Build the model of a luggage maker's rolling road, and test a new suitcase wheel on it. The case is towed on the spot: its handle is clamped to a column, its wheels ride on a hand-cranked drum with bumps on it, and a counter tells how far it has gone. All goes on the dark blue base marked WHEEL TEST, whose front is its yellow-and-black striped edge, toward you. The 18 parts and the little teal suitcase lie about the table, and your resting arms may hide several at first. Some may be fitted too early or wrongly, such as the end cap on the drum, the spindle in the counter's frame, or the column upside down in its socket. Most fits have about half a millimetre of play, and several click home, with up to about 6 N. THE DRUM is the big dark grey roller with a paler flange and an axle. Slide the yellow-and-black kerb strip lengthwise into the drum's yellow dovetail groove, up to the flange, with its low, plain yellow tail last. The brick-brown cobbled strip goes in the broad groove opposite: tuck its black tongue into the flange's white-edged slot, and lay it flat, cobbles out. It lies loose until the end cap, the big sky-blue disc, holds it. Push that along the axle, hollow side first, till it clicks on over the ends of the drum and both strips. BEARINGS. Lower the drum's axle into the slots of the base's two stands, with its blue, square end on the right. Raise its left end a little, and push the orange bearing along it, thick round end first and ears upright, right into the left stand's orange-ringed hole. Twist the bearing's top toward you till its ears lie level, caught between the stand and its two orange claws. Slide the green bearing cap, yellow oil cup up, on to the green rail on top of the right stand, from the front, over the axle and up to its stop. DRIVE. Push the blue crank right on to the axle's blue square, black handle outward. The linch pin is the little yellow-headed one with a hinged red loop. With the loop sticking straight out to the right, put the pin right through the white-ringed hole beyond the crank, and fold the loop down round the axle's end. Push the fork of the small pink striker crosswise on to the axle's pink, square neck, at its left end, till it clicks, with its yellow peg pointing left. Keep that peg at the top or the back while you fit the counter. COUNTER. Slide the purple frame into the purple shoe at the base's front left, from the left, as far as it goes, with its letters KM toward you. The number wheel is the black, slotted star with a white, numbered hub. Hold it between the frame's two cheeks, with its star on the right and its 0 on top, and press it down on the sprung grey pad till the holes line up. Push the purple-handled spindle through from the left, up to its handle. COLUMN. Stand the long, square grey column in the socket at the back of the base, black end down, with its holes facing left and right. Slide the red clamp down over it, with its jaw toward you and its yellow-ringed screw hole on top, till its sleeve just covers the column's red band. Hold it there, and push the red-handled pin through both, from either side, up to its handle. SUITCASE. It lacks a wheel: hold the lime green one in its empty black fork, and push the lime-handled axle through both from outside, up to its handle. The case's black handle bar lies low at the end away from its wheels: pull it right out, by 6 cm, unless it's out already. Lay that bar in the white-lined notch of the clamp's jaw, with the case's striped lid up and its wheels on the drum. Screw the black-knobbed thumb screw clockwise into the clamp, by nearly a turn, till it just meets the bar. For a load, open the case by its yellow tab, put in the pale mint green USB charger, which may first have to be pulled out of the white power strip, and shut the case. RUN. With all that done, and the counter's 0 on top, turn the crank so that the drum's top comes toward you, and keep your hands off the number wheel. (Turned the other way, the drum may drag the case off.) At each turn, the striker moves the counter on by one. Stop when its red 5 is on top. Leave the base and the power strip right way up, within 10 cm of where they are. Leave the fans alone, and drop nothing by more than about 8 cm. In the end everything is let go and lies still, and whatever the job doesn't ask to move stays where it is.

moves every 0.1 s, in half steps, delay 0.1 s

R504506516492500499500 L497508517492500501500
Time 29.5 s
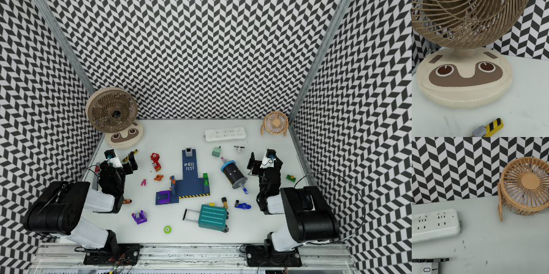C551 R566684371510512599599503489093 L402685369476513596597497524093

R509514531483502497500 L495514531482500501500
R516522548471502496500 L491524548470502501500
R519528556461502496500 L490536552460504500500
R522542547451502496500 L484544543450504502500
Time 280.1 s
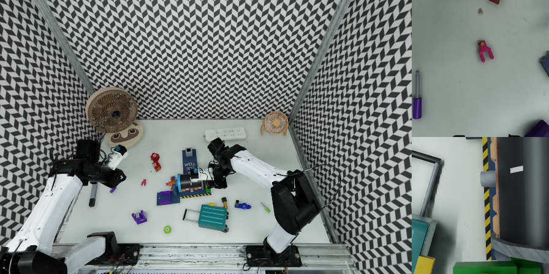C551 R503696336458591493487502599013 L415676337517591539591500459026

hold
hold
hold
hold
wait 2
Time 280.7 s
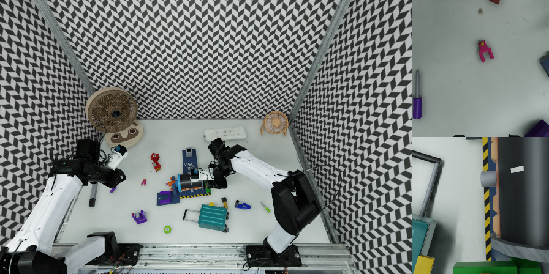C551 R503696336458590493487502599013 L415676337517591539591500459026

hold
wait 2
R498500500500500502490
R496502499501500504490
R496502499
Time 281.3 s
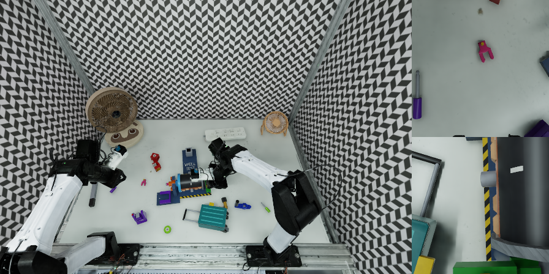C551 R503696336457590492487502599013 L415676337517591539591500459026

R496502499
R496500499
R496500499
R496500501
R496502499
R496500499
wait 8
R496502501498498502490
R496502503499498504490
R496502503
R496502503
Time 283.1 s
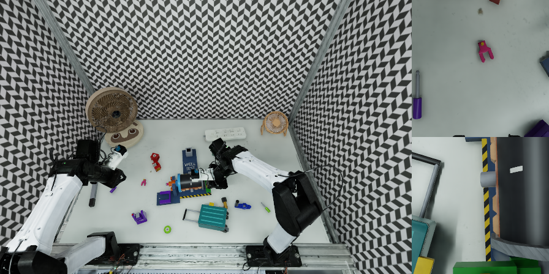C551 R503696336456590493488502599013 L415676337517591539591500459026

R496502503
R496502503
R496502503
R496502503
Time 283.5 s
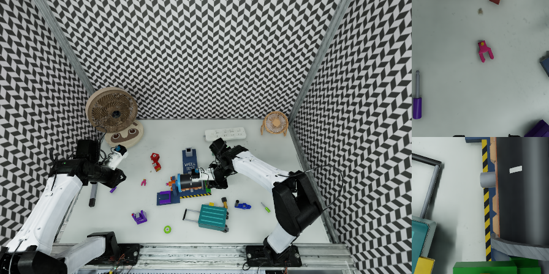C551 R503696336456589493488502599013 L415676337517591539591500459026

R496502503
R496502503
R496502503
hold
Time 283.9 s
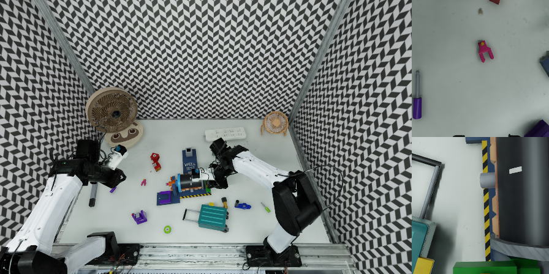C551 R503696336455589492487502599013 L415676337517591539591500459026

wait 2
R499498504502502500490
R498496510504502501490
R499496516506502501490
R497494523509502503490
R496492527510502502490
R497490531512504502490
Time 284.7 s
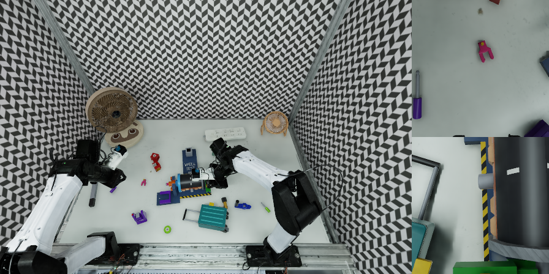C551 R502696336454589492487502599013 L415676337517591539591500459026

R495490535514504502490
R496490539516502501490
R495490543516502501490
R495490547518504501490
R494490550518504501490
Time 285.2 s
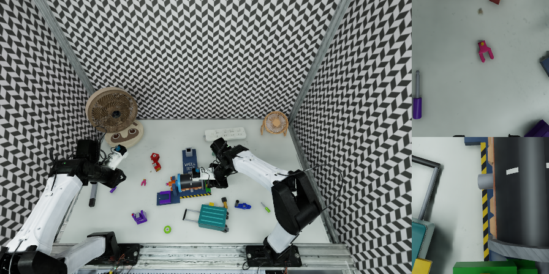C551 R503696336454588492487502599013 L415676337517591539591500459026

R492490554520504501490
R493490558520504501490
R493490560520504501490
R492490564522504501490
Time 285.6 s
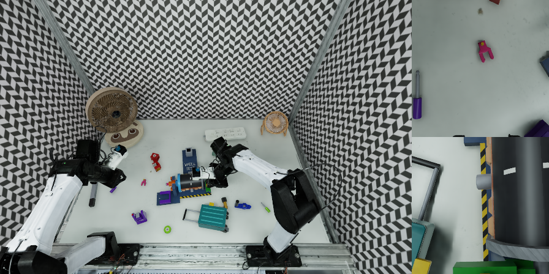C551 R502696337453588491487504599013 L415676337517591539591500459026

R492490566524504500490
R491490570524504500490
R491490572526504500490
R490490577528504500490
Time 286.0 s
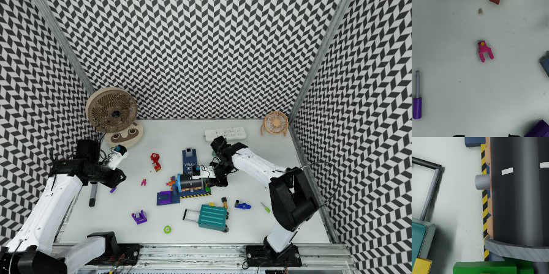C551 R502696337453588488487507599013 L415676337517591539591500459026

R500500500500500500490
hold
hold
R501500504
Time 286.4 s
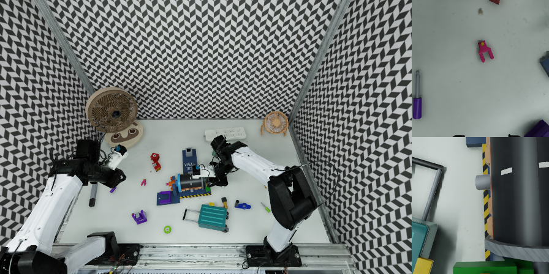C551 R502696337453587487487508599013 L415676337517591539591500459026

R500502500514500500490
R501502494526500498490
R501502494528500498490
R503502493517502495490
R503500493507502495490
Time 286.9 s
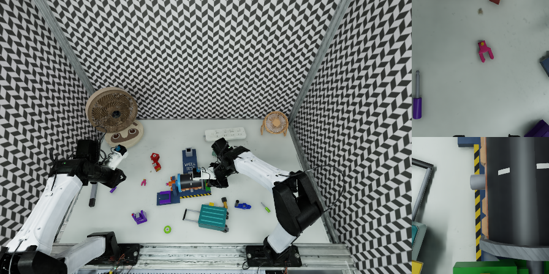C551 R502696338452587496486497599013 L415676337517591539591500459026

R504498499503504495490
R503496506503504495490
R504494510505504495490
R502494516505504495490
R501492522505504495490
R500490526508504497490
R499488531508504497490
R499488533510504496490
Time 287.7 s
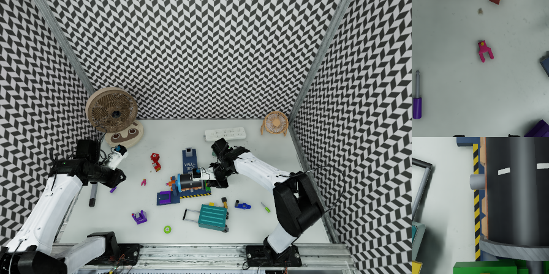C551 R502696338452588496487497599013 L415676337517591539591500459026

R498488537512504498490
R498488539514504498490
R497488543514504500490
R497488545516504500490
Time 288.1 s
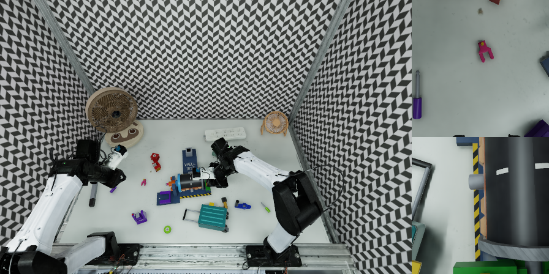C551 R502696338452588495487498599013 L415676337517591539591500459026

R496488549516504500490
R496488549516504498490
R496488551516504498490
R496488553516504500490
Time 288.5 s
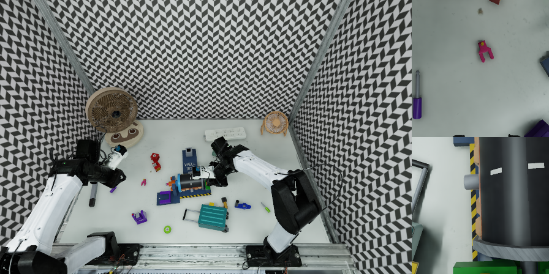C551 R502696339452588495487499599013 L415676337517591539591500459026

R496488553518502499490
R496488555518502499490
R496488555518502499490
R496488555516504500490
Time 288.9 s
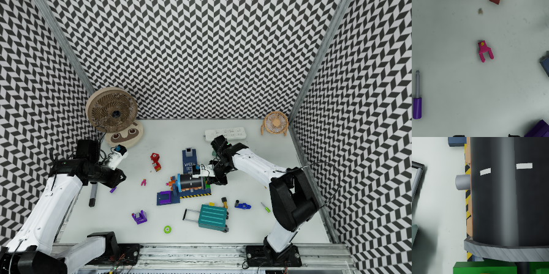C551 R502696341452588495487499599013 L415676337517591539591500459026

R496488555516504500490
R496488555514502498490
R496490553512502498490
R498490551510502496490
